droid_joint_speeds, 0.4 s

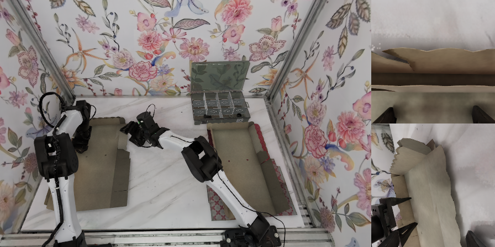R joints 40 154 121 1 -21 77, 498 177 44, 38 78 -50, -22 -45 -87, 69. L joints 4 143 120 -65 -19 -86, 480 394 19, 0 34 -94, 100 0 0, 79. Camera -108 -28 900, 60 -8 -79, -11 -99 2

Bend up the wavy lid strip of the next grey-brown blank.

[0.01, 0.04, 0.02, 0.03, 0.00, 0.01, 0.26, 0.00, 0.00, 0.01, -0.01, 0.00, 0.00, 0.15]
